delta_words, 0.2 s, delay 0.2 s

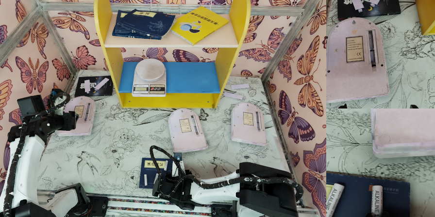R 53 824 258, -4 65 76, 100 -1 6, 9. L -378 648 411, 4 72 69, 100 0 -6, 60. Camera 848, 0 82 57, 100 1 0

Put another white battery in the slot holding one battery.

R right 10 up 25 near 6 tipnear 1 ccw 1 tipright 4 close 9 L right 0 tipaway 0 open 1
